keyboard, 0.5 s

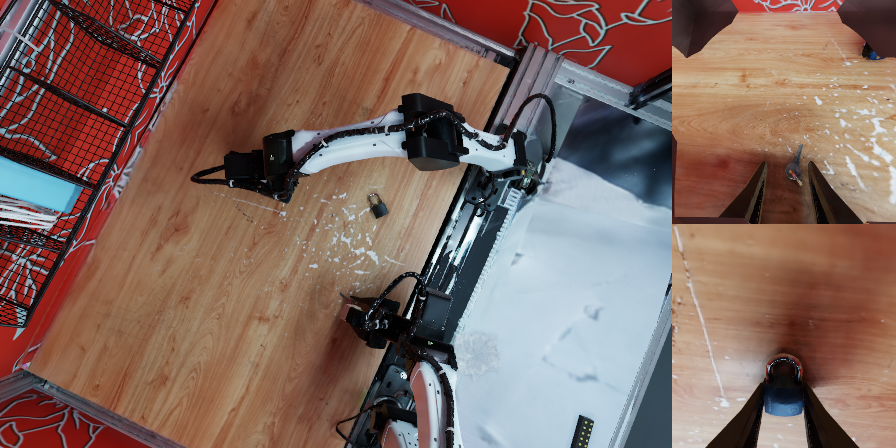R -120 859 165, -13 99 4, 32 0 95, 37. L 39 839 -119, -76 59 27, 36 2 93, 44. Camera 872, 0 100 8, 100 0 0

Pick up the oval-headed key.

R> x37 L> d3 f13 w2
